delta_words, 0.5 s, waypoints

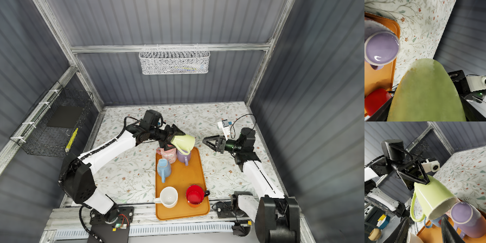R 107 627 401, -96 6 29, 25 69 68, 39. L -23 656 424, 82 56 11, 50 -79 36, 76. Camera 874, -1 77 64, 100 1 0

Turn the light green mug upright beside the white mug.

R left 9 up 6 away 8 tipnear 1 cw 1 tipleft 4 close 1 L right 17 up 58 near 8 tipnear 13 cw 9 tipright 27 close 41
